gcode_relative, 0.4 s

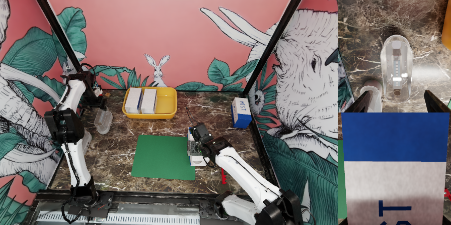R 244 -189 141, 43 5 -90, 9 -100 -1, 79. L 441 386 144, 8 1 -100, 5 -100 -1, 79. Camera -106 -73 878, 60 5 -80, 8 -100 0

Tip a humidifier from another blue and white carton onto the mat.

T1 G91 G1 X-5.2 Y47.2 Z-2.0 A0.4 B-0.7 C2.7 S74.9
T2 G91 G1 X0.0 Y0.0 Z0.0 A0.0 B0.0 C0.0 S80.1
